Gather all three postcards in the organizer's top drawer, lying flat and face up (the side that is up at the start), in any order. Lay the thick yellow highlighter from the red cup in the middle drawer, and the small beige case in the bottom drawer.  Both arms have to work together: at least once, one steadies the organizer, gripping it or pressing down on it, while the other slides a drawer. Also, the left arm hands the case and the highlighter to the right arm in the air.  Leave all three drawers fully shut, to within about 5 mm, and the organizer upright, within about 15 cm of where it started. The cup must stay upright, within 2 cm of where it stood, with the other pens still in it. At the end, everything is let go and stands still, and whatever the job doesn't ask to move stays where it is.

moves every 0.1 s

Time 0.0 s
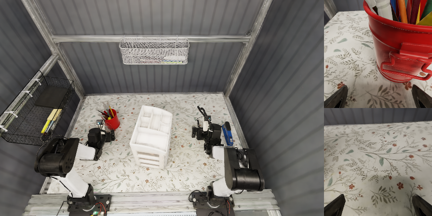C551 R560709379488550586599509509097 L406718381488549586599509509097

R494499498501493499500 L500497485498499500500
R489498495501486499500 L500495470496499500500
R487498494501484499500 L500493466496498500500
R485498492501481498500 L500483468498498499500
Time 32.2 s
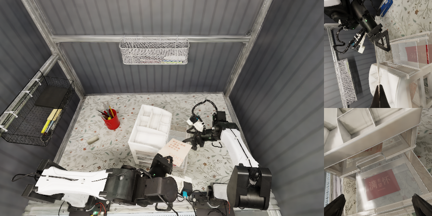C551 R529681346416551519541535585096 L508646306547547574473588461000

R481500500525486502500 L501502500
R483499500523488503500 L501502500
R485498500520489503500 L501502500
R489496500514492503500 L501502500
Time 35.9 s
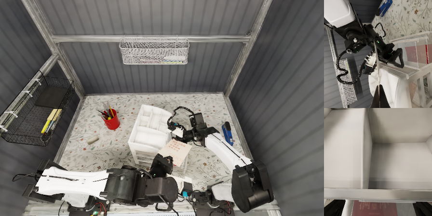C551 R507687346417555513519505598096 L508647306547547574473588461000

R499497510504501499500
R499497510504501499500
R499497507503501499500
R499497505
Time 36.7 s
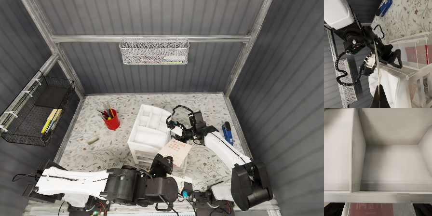C551 R507686348418556515520503598096 L509647306547547574473588461000

hold
hold
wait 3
R500500499500500501460
R500500500500500501460
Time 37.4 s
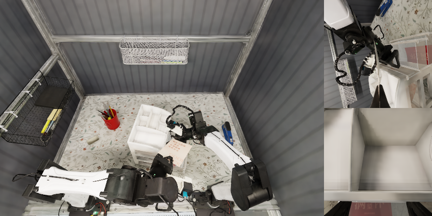C551 R506686349418555516520501598076 L509647306547547574473588461000

R500501498499499500477
R500501498499499500482
R513500492500497501482
R527499485501494501482
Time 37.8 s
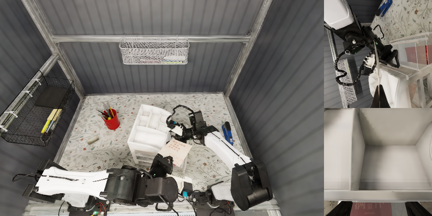C551 R508686349418555516519501598074 L509647306547547574473588461000

R526499483501493501490
R532499482501494501490
R535499481501495500490
R527499482501495501490
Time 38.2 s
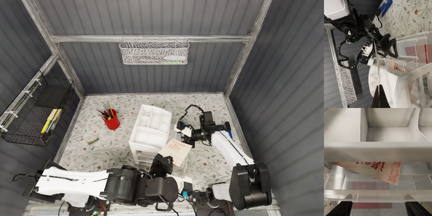C551 R518686347417554515518501598074 L509647306547547574473588461000

R529498481502495500490
R533497481502495500490
R525498482502495500490
R527497483502495501490
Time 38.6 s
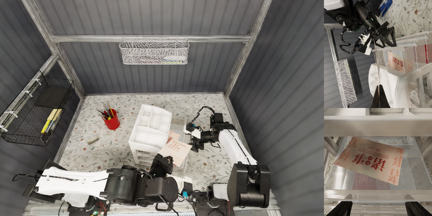C551 R528686345418555516519501598074 L509647306547547574473588461000

R531497485502496501490
R524497486502495501490
R520498489501496501490
R517498492500498500490
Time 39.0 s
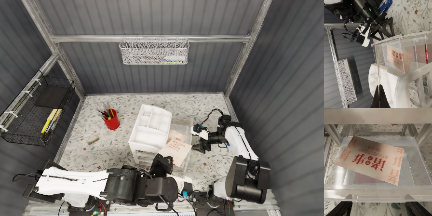C551 R537686343418555515519501598074 L509647306547547574473588461000

R512498494500499501524
R506498495500500501524
R502498494499500501518
R499499491496500502500
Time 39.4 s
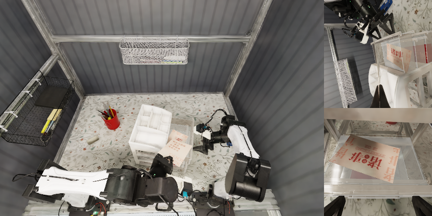C551 R540685345419555518519496598096 L509647306547547574473588461000

R506494487493500495500
R514489484490501489500
R519486490491504491500
R518489492492507496500
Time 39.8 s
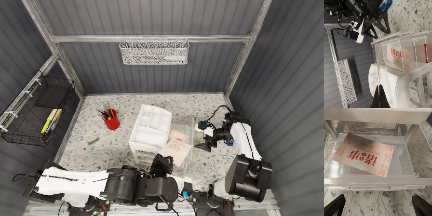C551 R544681346423560521522494597096 L509647306547547574473588461000

R514495491492508501500
R510497492493506503500
R507498493494506504500
R506498494494505504500
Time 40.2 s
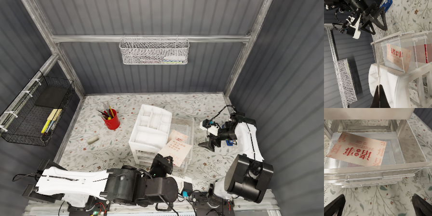C551 R549680347424560526529495596096 L509647306547547574473588461000

R505499494494505505500
R504500494495505505500
R504500495495505505500
R503501495495504505500
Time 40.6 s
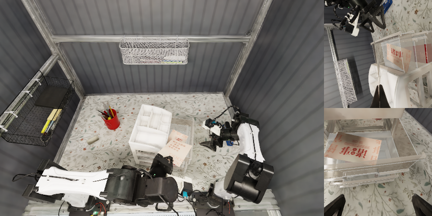C551 R552679348425559530534495594096 L509647306547547574473588461000

R501501494494503505500
R499502494494502504500
R497502493494501504500
R497501493495501504500
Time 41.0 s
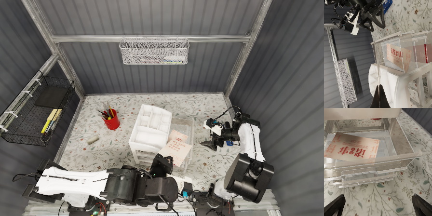C551 R553679348425558531535495594096 L509647306547547574473588461000

R497501493495501504500
R497502493494501504500
R496502492494500503500
R497502493495500503500
